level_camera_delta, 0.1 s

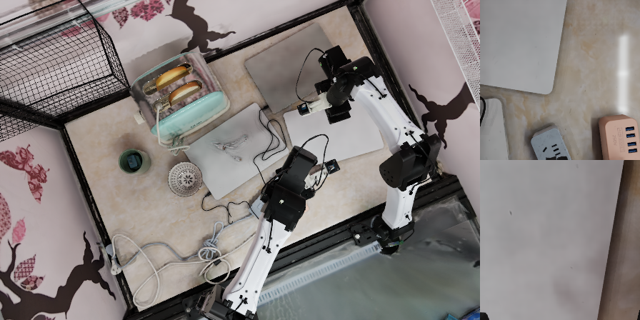R 284 889 236, 2 100 -8, -31 8 95, 92. L 175 776 5, 44 88 17, 42 -4 -91, 0. Camera 959, 0 100 7, 100 0 0

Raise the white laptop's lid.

R500500500 L523531514503496499500
